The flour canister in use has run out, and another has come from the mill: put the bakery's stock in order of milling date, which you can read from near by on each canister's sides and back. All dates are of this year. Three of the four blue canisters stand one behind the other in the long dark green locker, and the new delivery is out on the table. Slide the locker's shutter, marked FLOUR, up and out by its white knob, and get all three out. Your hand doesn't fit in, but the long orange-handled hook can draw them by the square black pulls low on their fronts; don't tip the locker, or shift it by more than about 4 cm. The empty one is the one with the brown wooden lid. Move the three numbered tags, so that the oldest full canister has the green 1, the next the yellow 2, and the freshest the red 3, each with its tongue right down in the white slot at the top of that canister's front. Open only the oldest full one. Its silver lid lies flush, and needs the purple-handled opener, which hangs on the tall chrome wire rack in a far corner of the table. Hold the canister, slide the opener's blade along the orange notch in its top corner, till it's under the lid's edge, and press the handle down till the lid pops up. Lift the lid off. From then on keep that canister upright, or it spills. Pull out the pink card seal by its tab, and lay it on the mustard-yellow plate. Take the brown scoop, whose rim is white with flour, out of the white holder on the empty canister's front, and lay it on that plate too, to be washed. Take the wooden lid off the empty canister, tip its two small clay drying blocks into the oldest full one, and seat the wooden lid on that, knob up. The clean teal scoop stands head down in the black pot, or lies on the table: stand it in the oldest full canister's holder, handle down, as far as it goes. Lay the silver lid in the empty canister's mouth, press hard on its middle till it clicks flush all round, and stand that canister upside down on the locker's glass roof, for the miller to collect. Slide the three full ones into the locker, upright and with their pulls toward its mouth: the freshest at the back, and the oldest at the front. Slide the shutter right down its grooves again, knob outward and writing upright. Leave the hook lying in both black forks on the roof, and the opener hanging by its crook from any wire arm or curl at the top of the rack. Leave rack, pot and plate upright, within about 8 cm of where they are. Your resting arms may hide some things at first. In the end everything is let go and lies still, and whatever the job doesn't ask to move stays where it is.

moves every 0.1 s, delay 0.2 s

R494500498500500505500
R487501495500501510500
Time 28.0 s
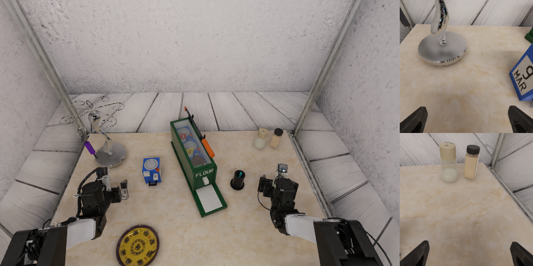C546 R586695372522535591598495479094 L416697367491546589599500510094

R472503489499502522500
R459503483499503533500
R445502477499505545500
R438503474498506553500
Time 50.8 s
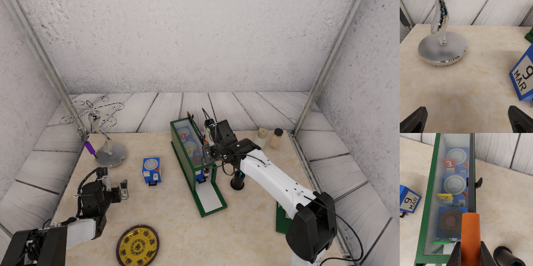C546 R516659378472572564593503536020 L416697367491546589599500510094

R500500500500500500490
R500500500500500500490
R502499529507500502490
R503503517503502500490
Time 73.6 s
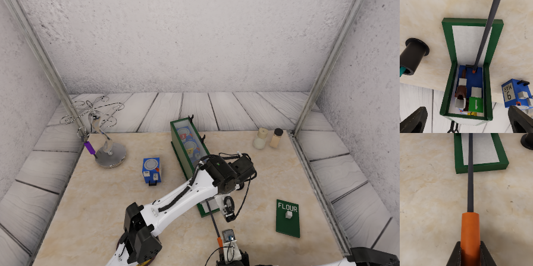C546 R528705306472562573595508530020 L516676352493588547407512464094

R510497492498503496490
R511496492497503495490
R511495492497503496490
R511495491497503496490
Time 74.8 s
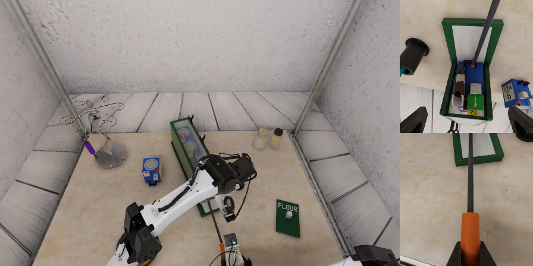C546 R529700299476568570596508526020 L516676352493588547407512464094

R512493489495503495490
R512494488495503495490
R513493488495503495490
R513493487495503495490
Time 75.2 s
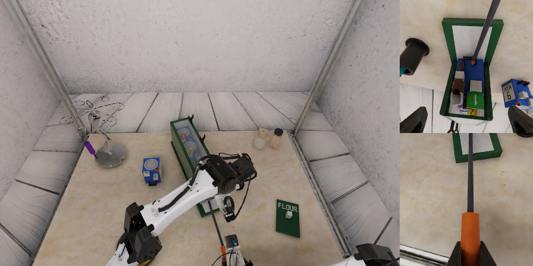C546 R529697296477571567597508524020 L516676352493588547407512464094

R514493487495503494490
R514492486494503494490
R514492486494503494490
R514491486494504494490
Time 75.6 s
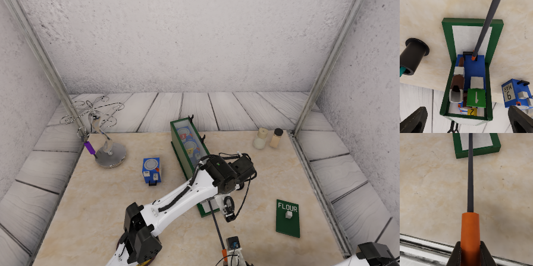C546 R530694293479573565597509522020 L516676352493588547407512464094

R515491485494504493490
R516490485493504493490
R516491486493504493490
R515492487494504493490
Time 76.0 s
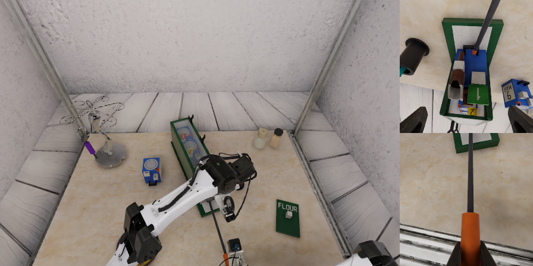C546 R530691289480577561598509520020 L516676352493588547407512464094

R513494490495503494490
R511496492497502495490
R510498496498501495490
R508499498498500496490
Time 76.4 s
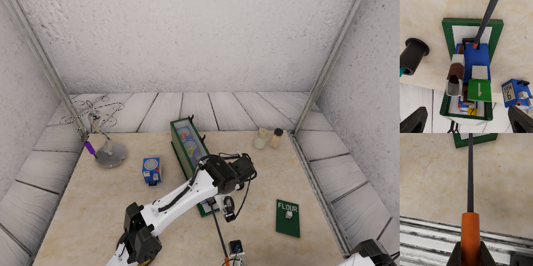C546 R531688286482579558598509518020 L516676352493588547407512464094

R505498501498500496490
R503498503498499496490
R506490503499499495490
R509483502499499494490
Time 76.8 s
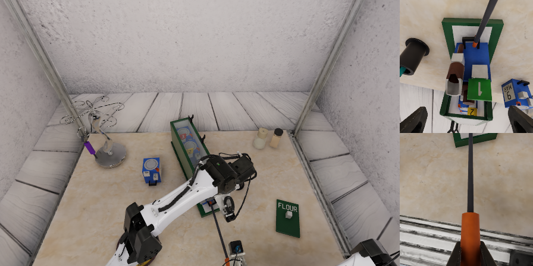C546 R530688286482580558598509518020 L516676352493588547407512464094

R513475501500500493490
R517470502501500492490
R512472503503500495490
R507477504503500498490
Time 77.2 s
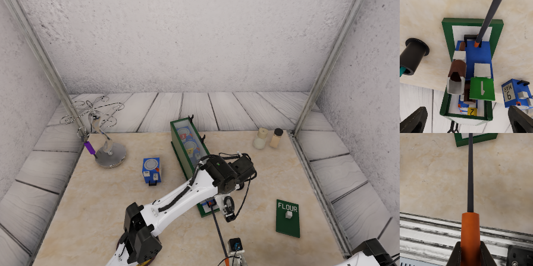C546 R530683285483582555598508518020 L516676352493588547407512464094

R507485504503500498490
R507490505503500497490
R509492505503500497490
R509493505503500497490
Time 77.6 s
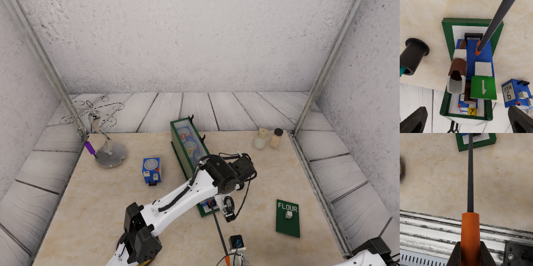C546 R530679285482582555598509518020 L516676352493588547407512464094

R508493505503500497490
R508493505503500497490
R507493504503500497490
R505495504503500498490
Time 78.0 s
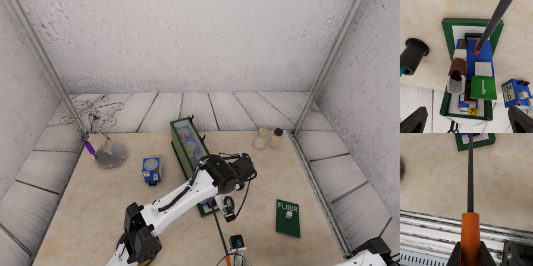C546 R531679285483582555598508518020 L516676352493588547407512464094

R503496504503500499490
R502498504
R500498503
R499499502
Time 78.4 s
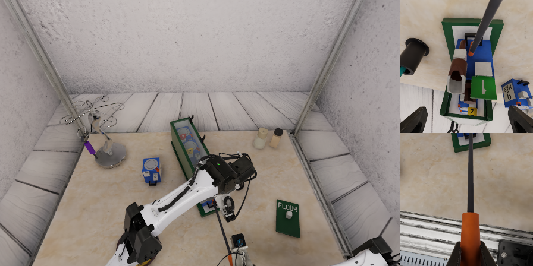C546 R532678286485582556598506518020 L516676352493588547407512464094

hold
hold
hold
R501501497
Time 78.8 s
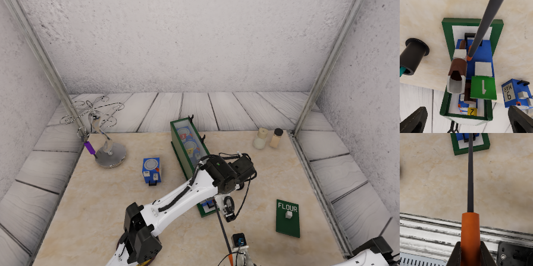C546 R532677286484581557598506519020 L516676352493588547407512464094

R502501493500502500490
R505501488500504500490
R508501483499506500490
R508504481499506500490 L499504501500499500500
R507506481499506501490 L498509501499498501500
R505512484498505500490 L497518503498497502500
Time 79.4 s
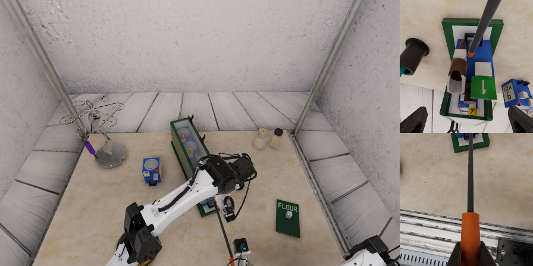C546 R533677282484580558598506518020 L516676351493588547407512464094

R503516487498503500490 L497523505497496502500
R502521490498503500490 L498526507497496502500
R501524491497502500490 L497527510497496502500
R502522493498501498490 L495525512497497502500
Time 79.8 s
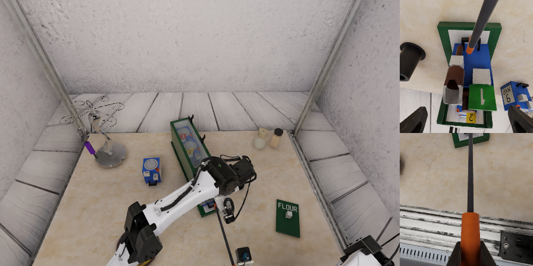C546 R533679278484580558598508517020 L516682352490589545407508463094

R504518495498500497490 L495522512498497502500
R504514495498500497490 L496521511
R504511496498500497490 L496521511498499501500
R503509496498500497490 L495518508498499502500
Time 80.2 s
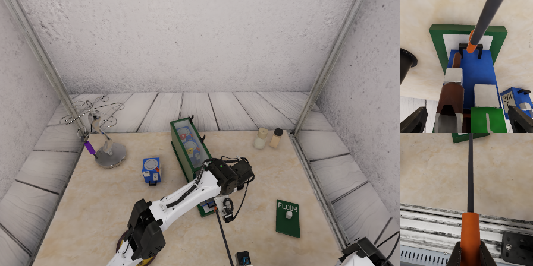C546 R534683278484580558598508517020 L515688355487589543408506461094

R504508496498500497490 L494514506498499502500
R504508496498500497490 L494510504
R504508496498500497490 L495506502
R504508496498501498490 L496504502
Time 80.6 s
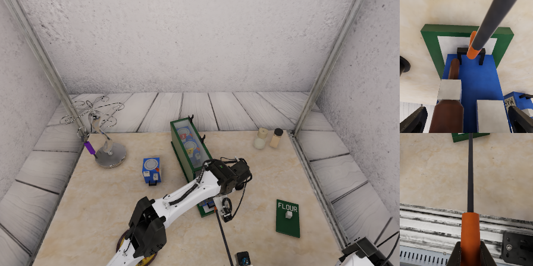C546 R534684278484580558598508517020 L514693356486590542409504460094

R503506497 L496503502
R501503498 L496503502
R500501499 L496502501
R500500499 L496501501
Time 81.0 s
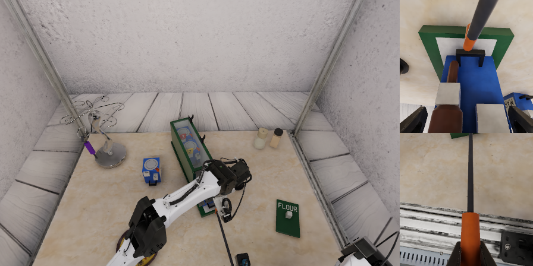C546 R534685277486580558598506517020 L514693356485590541409504460094

L498501501
hold
hold
hold
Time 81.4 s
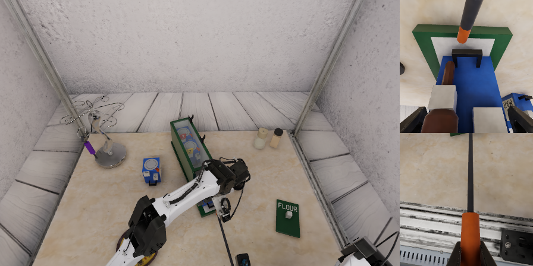C546 R534685277486581557599506516020 L513694357485590541409503459094

L500499500500500500460
L500499500500500500460
L500499500500500500460
L500499499500500500460
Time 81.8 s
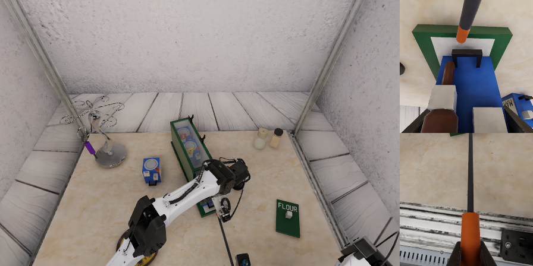C546 R534685277486581557599506516020 L513694357485590541409503460071

L500499499500500500460
L500499500500500500460
hold
hold
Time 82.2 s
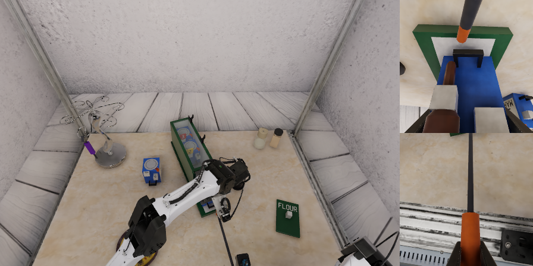C546 R534685277486581557599506516020 L513694357485590541409503460071

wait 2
L499496496
L499493493499500501490
L493488489
L488483485500500500490
L472480479503498497490
L457477471504496495490
R500496504500499499490 L435479474503478495490
R499493507 L426481485504462495490
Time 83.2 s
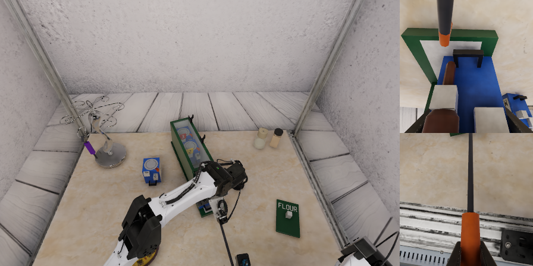C546 R534685277486581557599506516020 L505694350482591538409499459071

R499487512501497498490 L422486500506448495490
R499483517502495497490 L414491504506441498490
R499481521503494497490 L415493504505440499490
R498481524504493498490 L420492504506442498490
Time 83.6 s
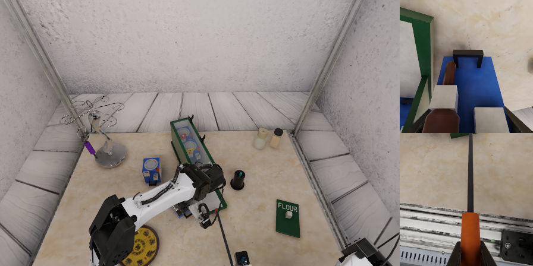C546 R534683278486581557599505516020 L481693346469591527433499426071

R494486528507493500490 L423491502506444498490
R491491530510492502490 L423491501505445499490
R487499531512493505490 L424491499504445500490
R486507530514493506490 L424492499503445501490
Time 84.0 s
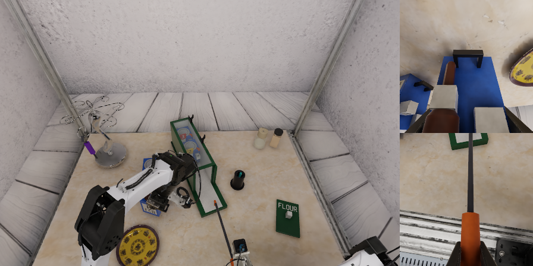C546 R533679286486580558598504519020 L456695349459591506485500401071

R487513529515494506490 L429493497502449501490
R485513528515494507490 L435495496501452502490
R484511529514494508490 L453499499501465502490
R484508529513493508490 L468504501500476502490
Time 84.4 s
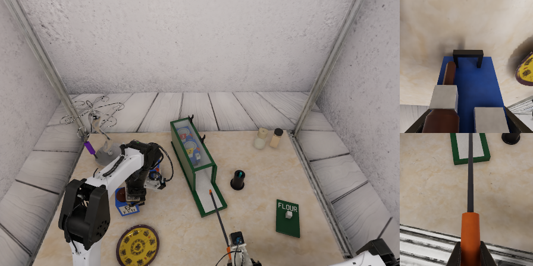C546 R532684294482573566597503524020 L431695350462591485540502408071

R485505527511494507490 L485508501500488501490
R486502525509494506490 L496510502501496501490
R486500524507494505490 L500509502
R487500524506494504490 L500509500
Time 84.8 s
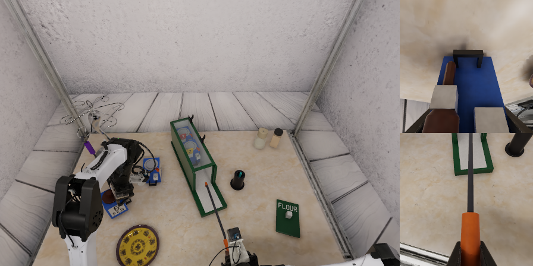C546 R531688301477567570596503528020 L423698350465591477557501418071

R487499524506494505490 L499507497500501501490
R486499522505493505490 L499507495499501501490
R486500521504493505490 L500506495
R484499521503493506490 L500506495
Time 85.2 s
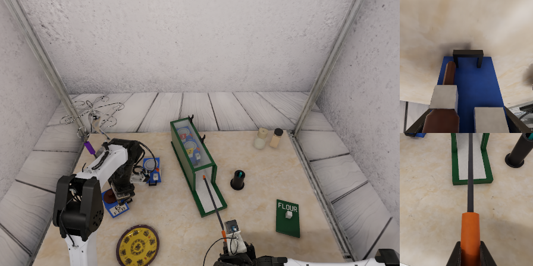C546 R530689309476564573595501530020 L423699351465591479556503417071

R484499521503492506490 L499506495
R484498521503492507490 L499506495
R484498522503492507490 L499506495498501501524
R484497522503492508490 L499506495498501501524
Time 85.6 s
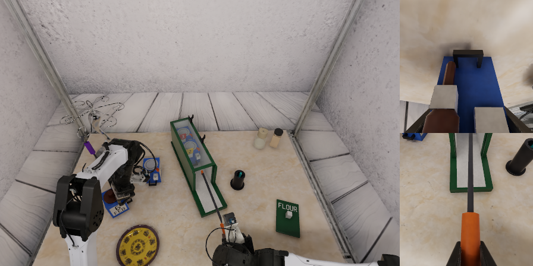C546 R530691315475563573594499533020 L423699351464591479556503417071

R484497524503491508490 L499506495498501501522
R483498526504489507490 L500502498
R481497527504487507490
R478495527505485508490
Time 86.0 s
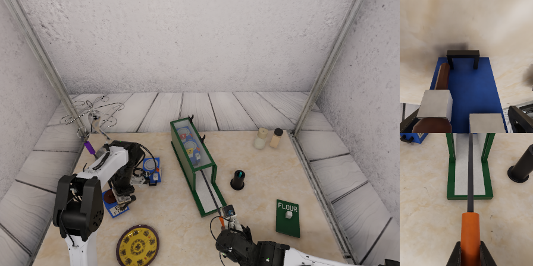C546 R530692322472563572593500536020 L423701350464591477556501417094

R485497522504491507490
R494500518502497506490
R495499511502499506490
R494497508503499506490
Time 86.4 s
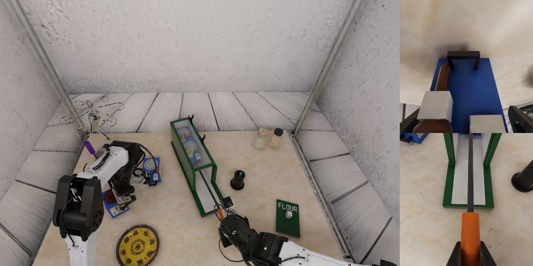C546 R530694329469564570592500540020 L423701350464591478556502417094

R491494505504497507490
R490494505504497507490
R490493505504497507490
R490492506504498507490
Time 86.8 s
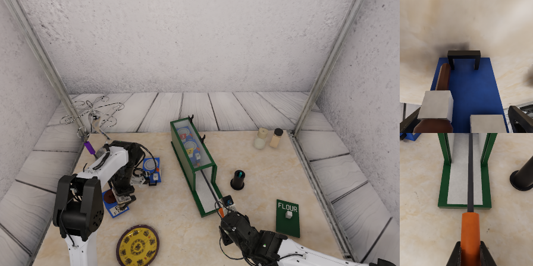C546 R531696329471566570592500539020 L423701350464590478556502417094

R490491506504498507490
R491491506504499506490
R493492505504499505490
R495493503503500503490
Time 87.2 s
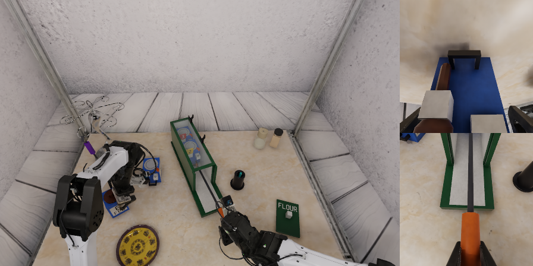C546 R529695330467564570591502541020 L423701350464590478556502417094

R498496502
R499497501
hold
hold
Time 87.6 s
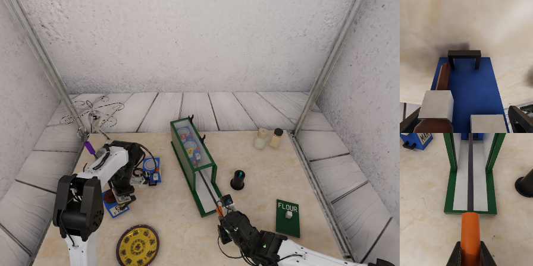C546 R528694331465561571591504541020 L423701350464590478556502417094

hold
R499499504 L503492502502500500500
R497500508501500501490 L506484503503500500500
R494501513 L512464503505499500500
R491501517 L517447500506499500500
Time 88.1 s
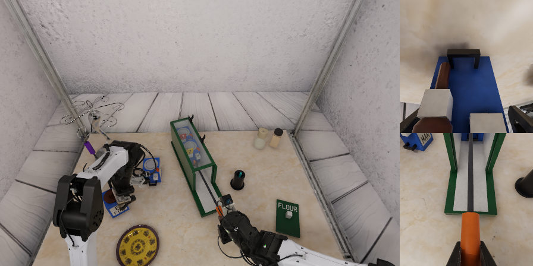C546 R528694331465561571591504541020 L423699350464590478556502417094

R491502515 L526440504523491499500
R490499514 L532440505539483498500
R492496510501499502490 L547456497547466497500
R494496507 L560474495551451496500
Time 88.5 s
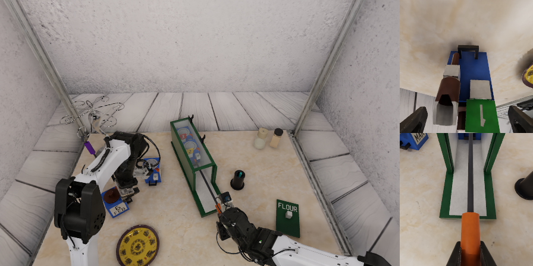C546 R527697335467562571592503540020 L430685353464593492558516420094

R494497504 L567493491547444492500
R495498504 L567504487543441488500
R494502504 L565502487542443481500
R494506504501500502490 L565495490544446475500
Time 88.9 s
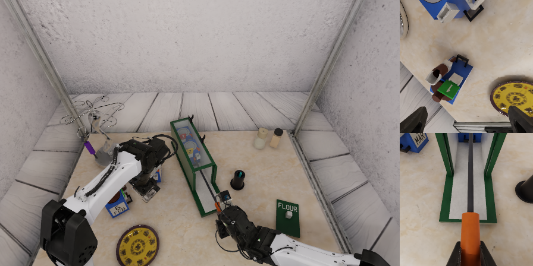C546 R527696336466561572592504540020 L452679347462591516581541459094

R493511505 L564491493545450468500
R494515504501499503490 L563489495545453464500
R498519499500500501490 L554488498542456463500
R500520494498501500490 L548487501541458464500
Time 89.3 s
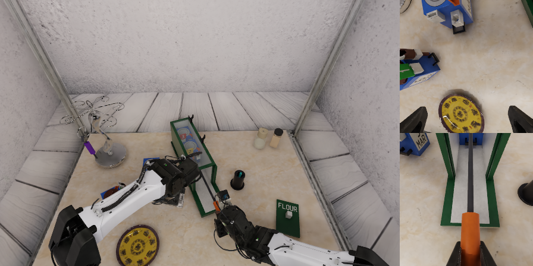C546 R525698337465559573591505540020 L473680341468588535595530510094

R503515489497502499490 L533491499527475478500
R505512486496504498490 L521495496515492491500
R507508483495504497490 L509497499508499497500
R509506482495505497490 L503499502505499499500
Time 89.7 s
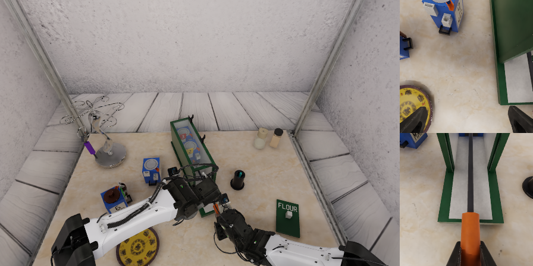C546 R526702335466560572592505540020 L487678338476582551593504537094

R511506480494504496490 L500499504505498499500
R511507480494504496490 L500499504504498499500
R512507481494505495490 L500499504504498499500
R511506482494505495490 L500500504504498499500
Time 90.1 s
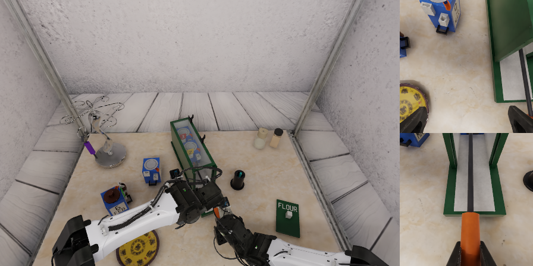C546 R526701331466561571592506538020 L487678338476582552593504537094

R511503483495505496490 L500500504504499499500
R510500485496505496490 L500500503
R508497486497505497490 L501498502
R507496487497505497490 L501497501
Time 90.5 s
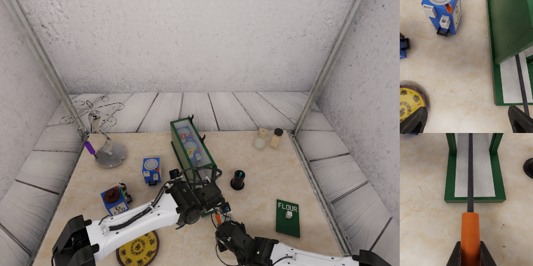C546 R528702325469566569593505537020 L487679339475580554592503538094

R507496487497506497490 L501497500
R508496487497506497490 L500498499
R508496486497506497490 L500498499
R509496486497505497490 L500498499
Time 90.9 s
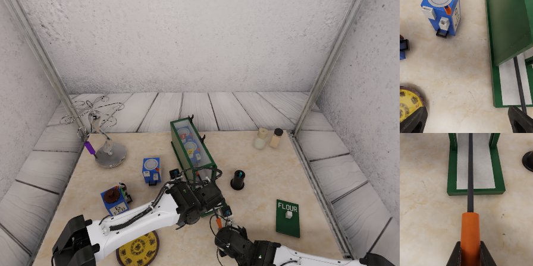C546 R528701321470567568594506535020 L487679339475580555592502538094

R510496486497505497490 L500498499
R510496487497505496490
R510496487498506496490
R510496486498506496490
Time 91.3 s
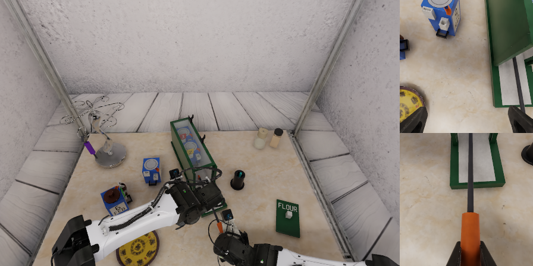C546 R528699316471569567594507533020 L487678339476580555592501538094

R511496486498506496490
R511495487497506496490
R511495487497506495490
R512496487498505495490
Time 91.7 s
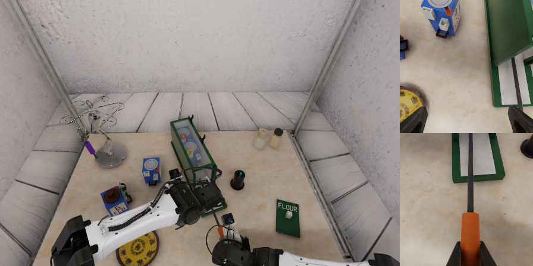C546 R528698312473570566595508531020 L487678339476580556592501538094

R513496486498505495490
R514497486498506494490
R513496486498506494490
R513496486498506494490
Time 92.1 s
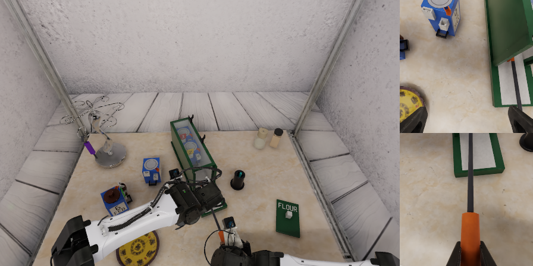C546 R529696308474572564595509529020 L487678339476580556592501538094

R514496487498506494490
R515497487498506494490
R515497487498506493490
R515497486498506493490
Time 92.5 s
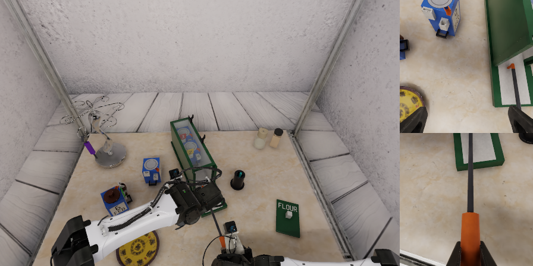C546 R529694303475574563596511526020 L487678339476580556592501538094

R515496486498506492490
R516496486498505492490
R517496485498506492490
R518497485498506492490
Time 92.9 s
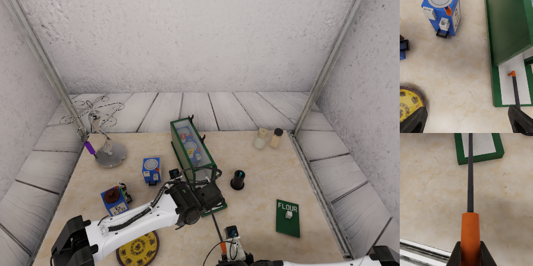C546 R529692298476575561596511524020 L487678339476580555592502538094

R517496484498506492490
R517496484498506492490
R518496483497506492490
R518495483497506491490
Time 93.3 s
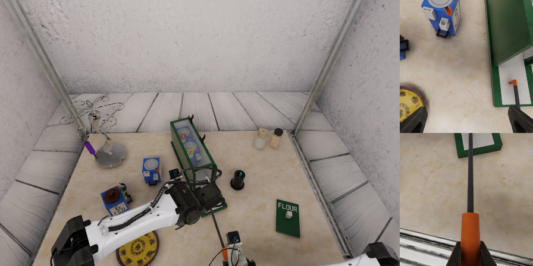C546 R529691292478577560597512521020 L487678339476580555592502538094

R519496484497506491490
R518496485497506491490
R517498489498504491490
R516499492499503491490
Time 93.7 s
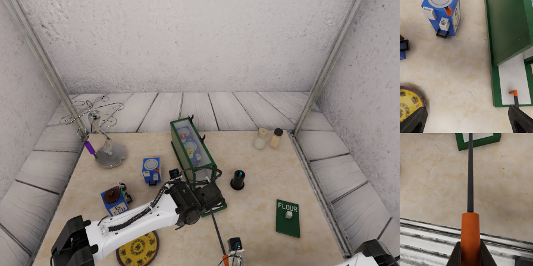C546 R529689287479579558598513518020 L487678339476580555592502538094

R514501496500501491490
R513501499500500491490
R510501503500499491490
R508500506500499492490
